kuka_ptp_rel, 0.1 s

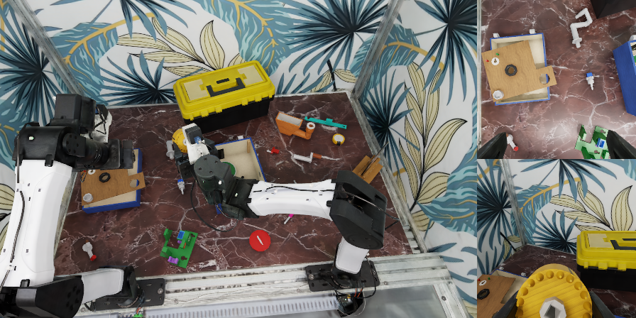R joints 65 99 66 29 39 6, 316 106 287, 90 43 -7, 42 -90 -8, 60. L joints -5 73 92 -80 -2 -5, 272 285 298, 46 -1 -89, -1 -100 1, 94. Camera -139 -7 882, 55 -3 -84, -8 -100 -1

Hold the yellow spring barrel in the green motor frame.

R: PTP_REL {A1 2.14, A2 -0.05, A3 -3.19, A4 5.84, A5 1.13, A6 4.47}
R: GRIP(18.6)
